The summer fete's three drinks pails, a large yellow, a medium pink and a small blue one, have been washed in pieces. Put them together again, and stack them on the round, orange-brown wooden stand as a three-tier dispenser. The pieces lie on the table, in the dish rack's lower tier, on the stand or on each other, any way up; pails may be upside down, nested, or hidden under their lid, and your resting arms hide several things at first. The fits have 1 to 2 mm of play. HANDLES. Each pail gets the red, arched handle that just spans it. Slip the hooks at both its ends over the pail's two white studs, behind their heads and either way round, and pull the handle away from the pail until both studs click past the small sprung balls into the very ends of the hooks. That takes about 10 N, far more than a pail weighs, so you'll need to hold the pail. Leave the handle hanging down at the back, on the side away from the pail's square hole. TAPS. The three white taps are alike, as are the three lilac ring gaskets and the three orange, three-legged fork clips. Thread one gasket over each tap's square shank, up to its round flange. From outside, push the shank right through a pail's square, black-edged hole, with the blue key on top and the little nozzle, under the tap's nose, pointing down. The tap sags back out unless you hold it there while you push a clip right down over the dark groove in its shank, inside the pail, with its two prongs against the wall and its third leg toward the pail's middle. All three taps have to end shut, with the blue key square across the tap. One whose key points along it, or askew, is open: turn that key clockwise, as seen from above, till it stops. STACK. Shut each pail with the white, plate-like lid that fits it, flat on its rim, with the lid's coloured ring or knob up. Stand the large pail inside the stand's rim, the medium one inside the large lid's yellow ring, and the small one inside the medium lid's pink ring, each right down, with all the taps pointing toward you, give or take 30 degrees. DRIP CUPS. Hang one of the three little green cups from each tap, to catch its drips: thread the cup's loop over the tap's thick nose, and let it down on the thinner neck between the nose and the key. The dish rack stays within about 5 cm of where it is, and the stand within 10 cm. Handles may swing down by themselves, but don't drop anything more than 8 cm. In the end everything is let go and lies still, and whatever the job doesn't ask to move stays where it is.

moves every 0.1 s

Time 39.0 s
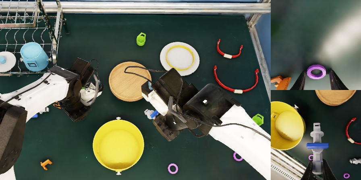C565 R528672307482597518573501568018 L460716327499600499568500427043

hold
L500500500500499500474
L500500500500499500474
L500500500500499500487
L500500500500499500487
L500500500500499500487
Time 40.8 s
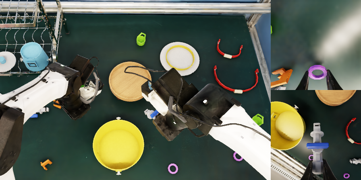C565 R528672307482597518573501568018 L460712326498600497569499427031

L501485503503501499490
L501487504503501499490
L501490504
L501496502
hold
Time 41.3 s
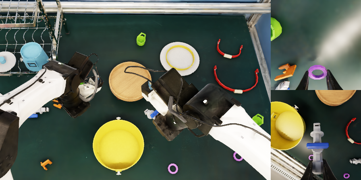C565 R528672307482597518573501568018 L460708327499600500569501427031

hold
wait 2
R497503502502498504490 L506497498497498495490
R494505504503496509490 L511494497495495491490
R489509508506493515490 L519488495491492485490
R485512509508490518490 L525485493488490481490
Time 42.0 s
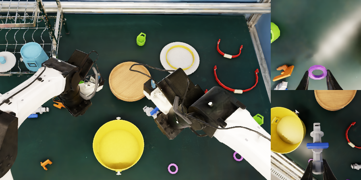C565 R528673309476595521573503569018 L462706327504600498569496427031

R480512512510487521490 L526483491485488478490
R475510515512486522490 L527482489482487477490
R472507519515486523490 L527481488481486477490
R471505520516486524490 L528480488480486476490
R471502521518486524490 L527479489479487476490
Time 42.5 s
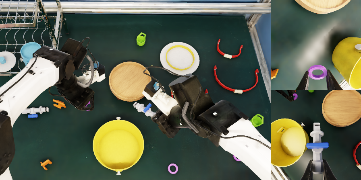C565 R522680314450582528562512577018 L472695327533594488572467440031

R471500522519487524490 L526477490478487476490
R470498522520487525490 L526473492478487476490
R471496521521487525490 L525470493477487476490
R472497520521487525490 L524467495477487475490
R473500518520487524490 L523465496477488475490
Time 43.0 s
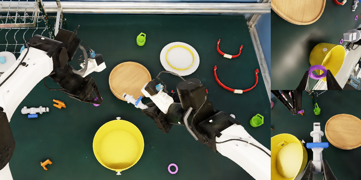C565 R515684322428560535551512585018 L480683327559578479566439457031

R475499513519487524490 L521465497477488476490
R479496508519488523490 L519467498479489477490
R483491503517490520490 L516474499481491481490
R487489496518489520490 L515480499483492484490
R490488491518488520490 L514483501485493486490
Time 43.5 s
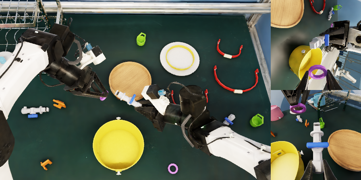C565 R510687325414537535540507591018 L485672326576560475555421474031

R493491490514490516490 L511489501487495489490
R495490488512491513490 L512495501490496491490
R496486488511493511490 L512501500492497493490
R498491487509493509490 L513505499493497494490
R500497486506494508490 L513507498493498495490
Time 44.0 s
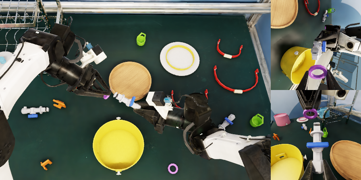C565 R509684323408521532533501594018 L488670326580555475551417480031

R500500488504495506490 L511505498494499495490
R500501489502496504490 L511504499496499495490
R500500491501497503490 L511505498496498496490
R500502492500497502490 L510505498495498496490
R501504492 L508502498496499496490
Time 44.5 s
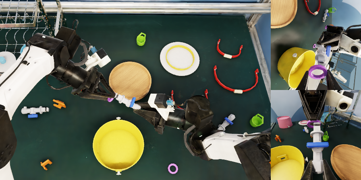C565 R509683322406515530531498595018 L491673325580554474551416482031

R501506492 L505499500497499496490
R501506493 L504499500497499496490
R500504496 L504499499497499496490
R500501498 L504499499497499496490
L503499499497499496490
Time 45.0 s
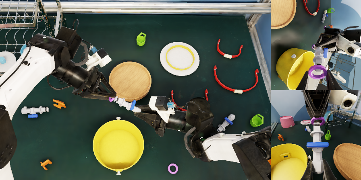C565 R509684320405515528529500596018 L491672326581553474550415484031

L502499499498500497490
hold
hold
hold
L500502500
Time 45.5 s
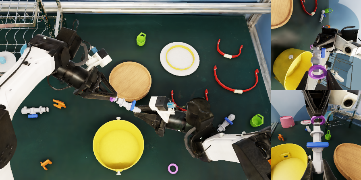C565 R509684320405515528529500596018 L492672325582550473548414485031

L500502500
L500502500
L500502500
L499502500
L499502500
L498501499499499500490
L496501497499498500490
L496500497
L498496498
L499491501
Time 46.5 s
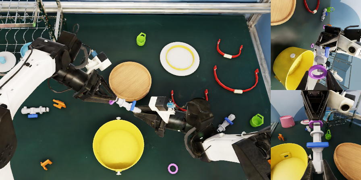C565 R509684320405515528529500596018 L491674324582550472549414487031

L499490501
L501492500
L503493499
L503494499
L502494499
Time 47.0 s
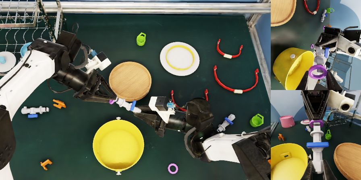C565 R509684320405515528529500596018 L492674325582550473549414487031

L501494500
L501493499
L501493499
L501493499
L501494499
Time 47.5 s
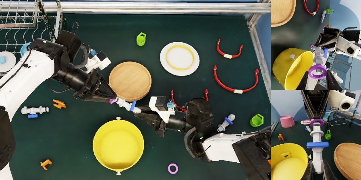C565 R509684320405515528529500596018 L492673325583550474548413487031

L501496499
L501498499
hold
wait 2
L501502499
L503503499
